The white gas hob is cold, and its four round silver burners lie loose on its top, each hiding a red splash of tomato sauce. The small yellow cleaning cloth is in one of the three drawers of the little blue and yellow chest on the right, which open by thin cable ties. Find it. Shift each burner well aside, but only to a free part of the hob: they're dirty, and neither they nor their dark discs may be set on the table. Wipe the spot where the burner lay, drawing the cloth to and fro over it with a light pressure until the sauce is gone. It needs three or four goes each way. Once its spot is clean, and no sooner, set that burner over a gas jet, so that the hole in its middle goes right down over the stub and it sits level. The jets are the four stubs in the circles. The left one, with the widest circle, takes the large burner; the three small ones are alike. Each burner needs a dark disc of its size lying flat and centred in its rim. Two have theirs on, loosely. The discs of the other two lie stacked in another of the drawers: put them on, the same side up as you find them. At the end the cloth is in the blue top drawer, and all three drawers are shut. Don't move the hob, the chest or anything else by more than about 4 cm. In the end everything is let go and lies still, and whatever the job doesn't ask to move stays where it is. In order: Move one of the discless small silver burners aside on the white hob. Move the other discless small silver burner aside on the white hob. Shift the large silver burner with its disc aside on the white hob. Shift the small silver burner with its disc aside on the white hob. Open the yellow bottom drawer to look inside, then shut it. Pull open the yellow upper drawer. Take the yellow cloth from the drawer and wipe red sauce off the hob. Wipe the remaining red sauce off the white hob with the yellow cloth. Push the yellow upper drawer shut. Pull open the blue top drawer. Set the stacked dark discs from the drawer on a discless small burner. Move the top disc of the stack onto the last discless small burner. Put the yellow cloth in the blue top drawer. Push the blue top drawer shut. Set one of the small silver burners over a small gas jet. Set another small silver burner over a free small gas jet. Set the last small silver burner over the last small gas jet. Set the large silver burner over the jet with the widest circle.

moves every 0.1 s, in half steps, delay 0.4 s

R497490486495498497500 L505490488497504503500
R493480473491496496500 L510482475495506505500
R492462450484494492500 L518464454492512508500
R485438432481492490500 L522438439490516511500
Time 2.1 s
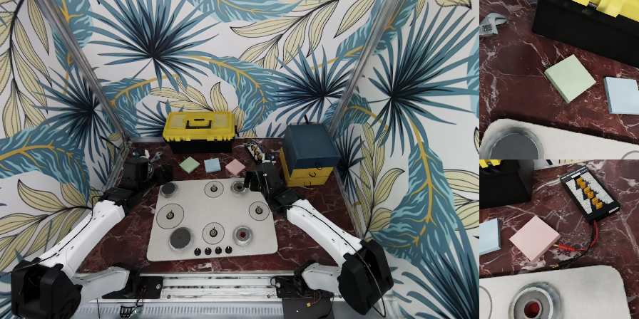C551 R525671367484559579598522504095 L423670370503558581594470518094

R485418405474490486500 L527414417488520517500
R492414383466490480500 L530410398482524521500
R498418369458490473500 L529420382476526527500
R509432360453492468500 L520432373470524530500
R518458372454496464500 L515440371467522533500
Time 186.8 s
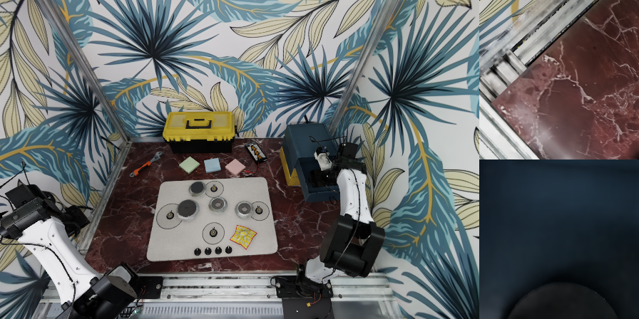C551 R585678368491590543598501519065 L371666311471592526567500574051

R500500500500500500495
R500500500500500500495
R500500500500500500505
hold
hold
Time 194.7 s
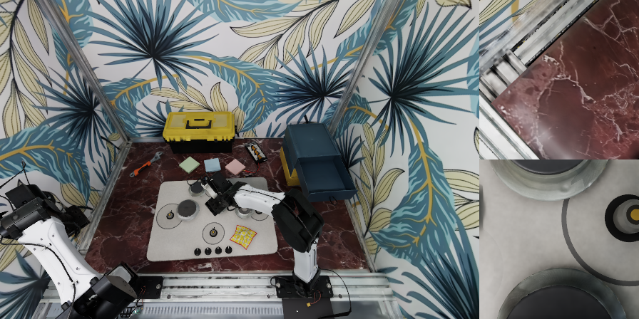C551 R479707357466589530567501574072 L371666311471592526567500574051

R501486498
R501484498
R500484500
R499482502
R497480503
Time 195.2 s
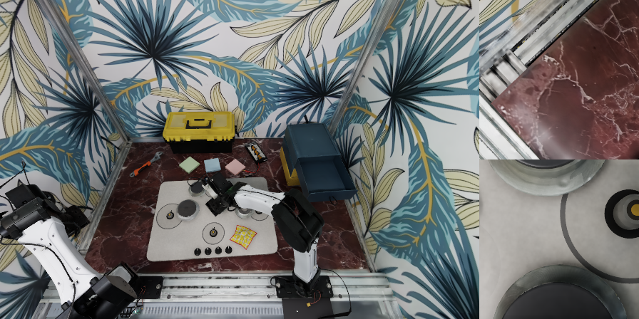C551 R480708357467590529567501574071 L371666311471592526567500574051

R495480503
R495480503
R495480505
R493480506
R495482503
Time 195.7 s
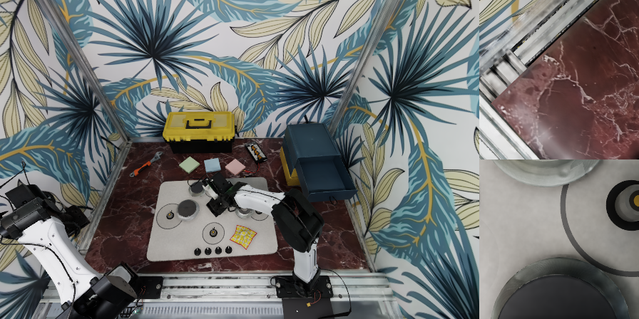C551 R481709356468591528567501574071 L371666311471592526567500574051

R497486503
R499492502
hold
hold
hold
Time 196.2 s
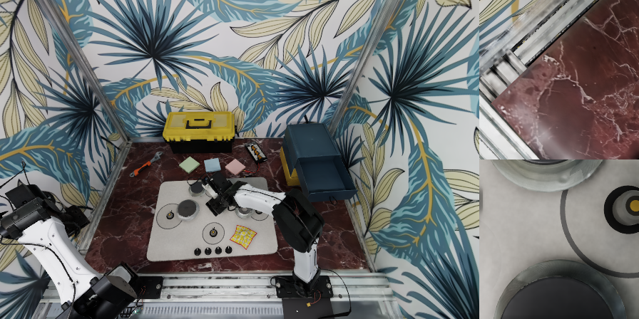C551 R480707357467590528567501574071 L371666311471592526567500574051

R500502500500500500495
R500502500500500500495
R500502500500500500490
R500502500500500500490
R500500500500500500490
R500502500500500500490
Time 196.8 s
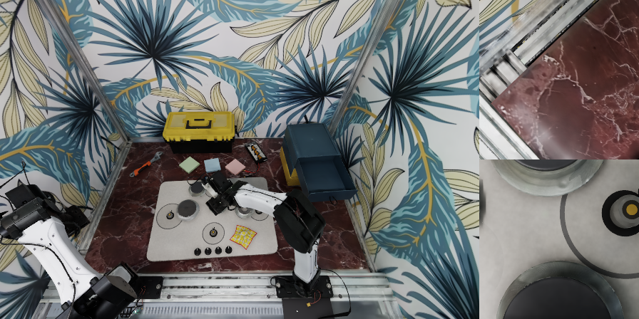C551 R480706357467590529567501574068 L371666311471592526567500574051

R500480500500500500495
R500460500500500500495
R509442496500500500495
R519428493502502501505
R564446474502508501500
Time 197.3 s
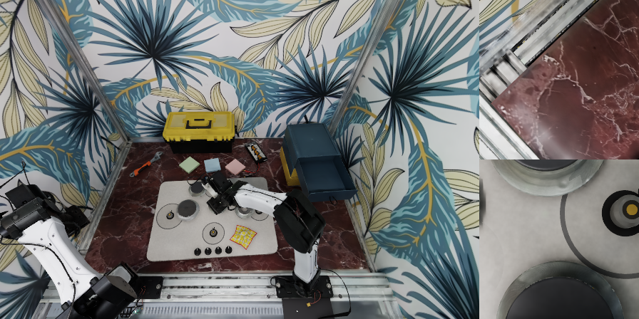C551 R480706357467590529567501574060 L371666311471592526567500574051

R603472458500514500500
R636500444498520499500
R642518440495522497500
R621520449495520497500
R601516457498518499500
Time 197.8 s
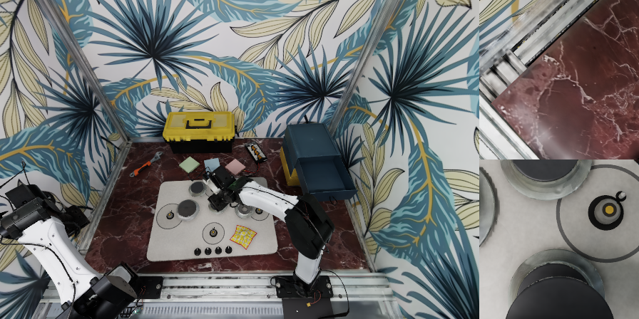C551 R485696355466589531568501573060 L371666311471592526567500574051

R574514467498514499500
R561516471498510499500
R536518481495506497500
R521518486495504497500
R508518492
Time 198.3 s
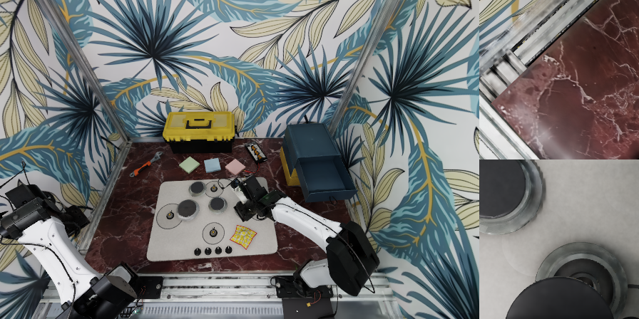C551 R510695345470589534577501564060 L371666311471592526567500574051

R506518492
R506518492
R506518490
R504514493
R501508498
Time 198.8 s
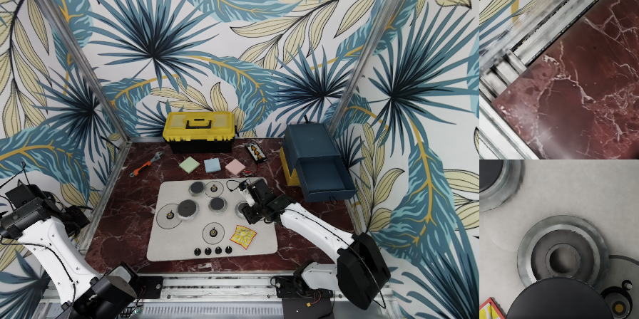C551 R516695343471589536579501561060 L371666311471592526567500574051

hold
hold
hold
R488514519
R477526539
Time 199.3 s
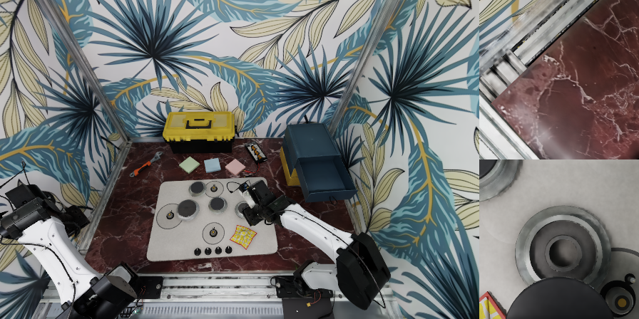C551 R516697342472590534579501561060 L371666311471592526567500574051

R468536553
R464528562
R466510556510498508500
R472502544513498509500
R479496530510498508500
R484500518507498504500
R490506511
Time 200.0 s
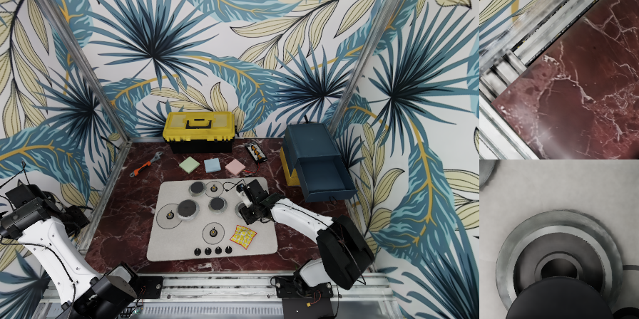C551 R514706346476592530580501560060 L371666311471592526567500574051

R494510508
R495510505
R497508503
R497504503
R499504502
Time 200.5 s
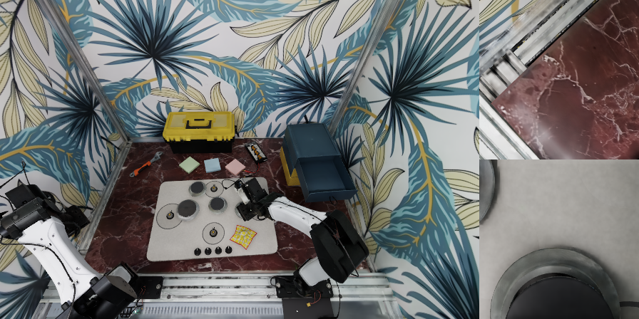C551 R512707350473590535580501560060 L371666311471592526567500574051

R499506502
R499506502
R498504500
hold
hold
hold
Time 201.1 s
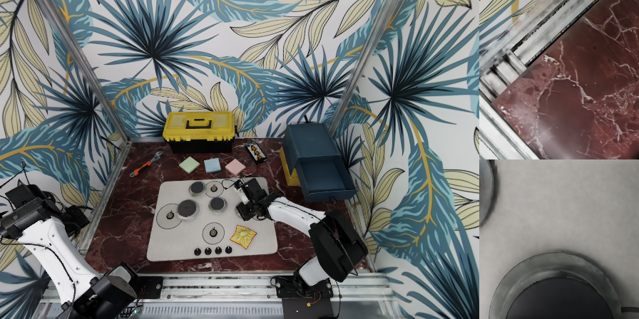C551 R512707351473590535580501560060 L371666311471592526567500574051

R502502500500498500514
R500502500500498500512
R500502500498498500508
R501502498
hold
hold
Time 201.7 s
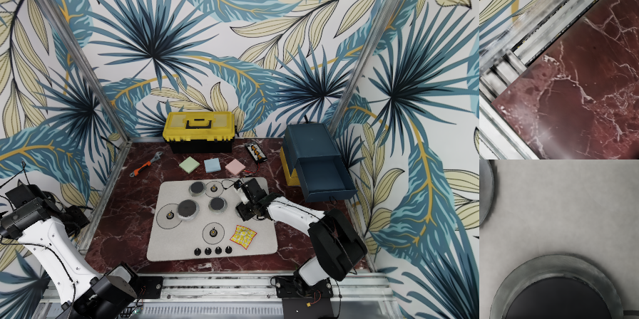C551 R511707351473590535579500561068 L371666311471592526567500574051

hold
hold
R501482498
R501464498
R498430500
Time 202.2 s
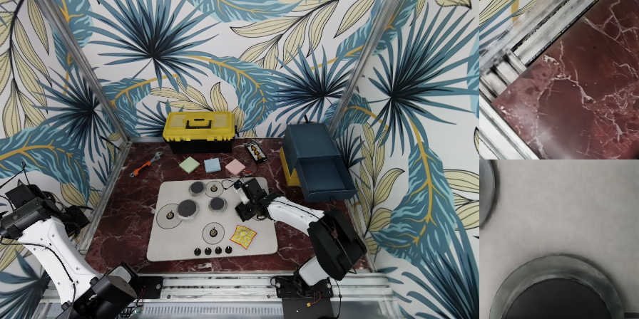C551 R511708351472590535579501561072 L371666311471592526567500574051

R495396505
R497384470502492501500
R505392429497484497500
R514428381489476488500
R514456355486468483500
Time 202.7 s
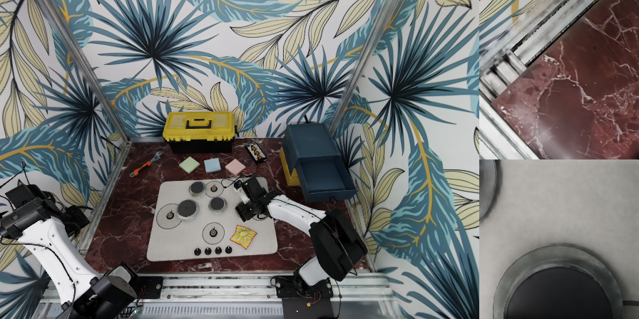C551 R512704350474591532579501561072 L371666311471592526567500574051

R515476362486470483500
R522484379486476483500
R525494407488484484500
R525500426490488486500
R521502454494496491500
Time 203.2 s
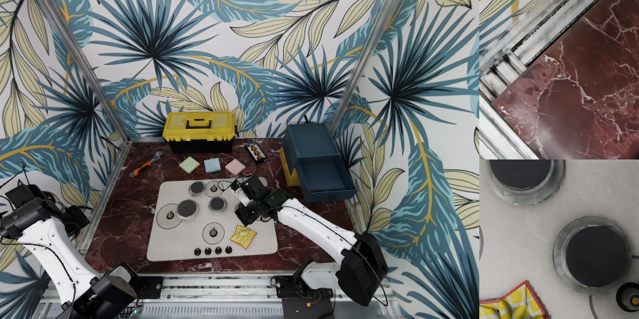C551 R510687336470591528570501571072 L371666311471592526567500574051

R519502475496500493500
R514502488499504496500
R511500493
R507500494
R507500494
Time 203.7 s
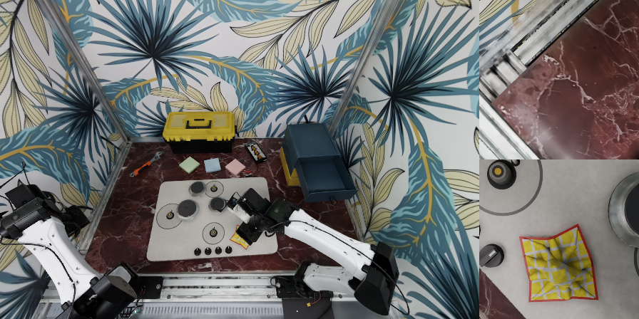C551 R511685321473595518560502580072 L371666311471592526567500574051

R505498497
R506498499
hold
hold
hold
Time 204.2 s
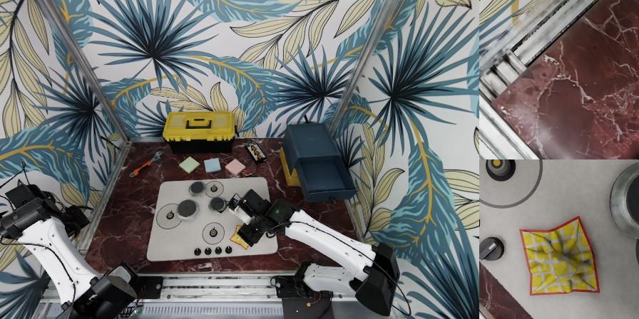C551 R512685320474595517561502579072 L371666311471592526567500574051

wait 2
R494512501500478500495
R491524504500456500495
R485534508500438500490
R480536511500428502490
R473536509501422504490
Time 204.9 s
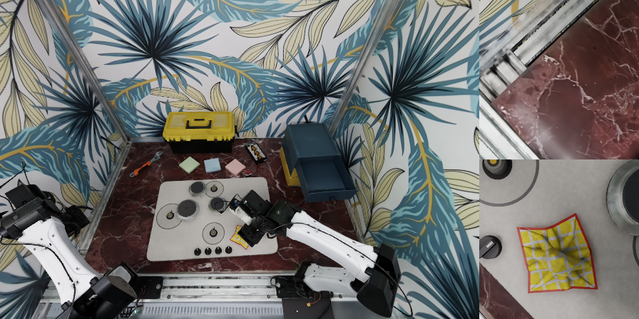C551 R513685320475595518561501579071 L371666311471592526567500574051

R471534507499418506492
R470534505499416506495
R472536505499416506500
R474534502500424508500
R476532504500432510500
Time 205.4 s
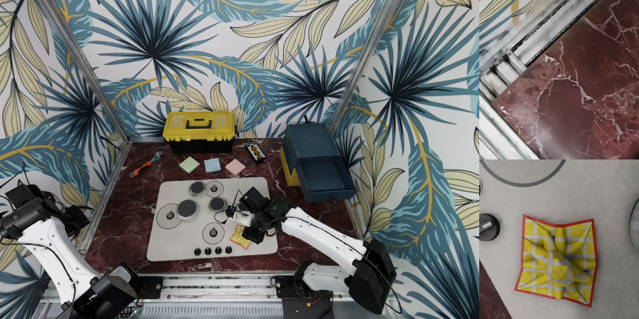C551 R512692321474596509532500595056 L371666311471592526567500574051

R478534503500452510500
R482538502499470511500
R487544499498482509500
R490546500498490507500
R488532503498494507500
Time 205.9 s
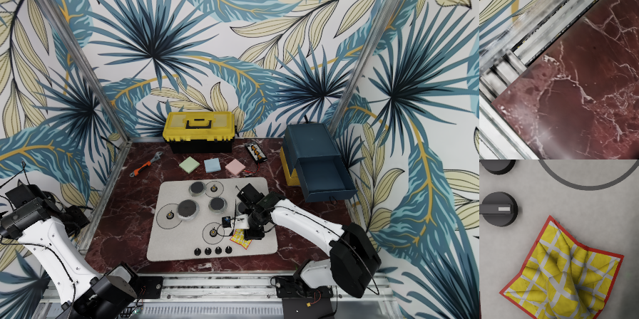C551 R508700323473596496490501599053 L371666311471592526567500574051

R488516503498496507500
R488504503498496507500
R492504500496496507500
R493504498495496505500
R495504497493496504500
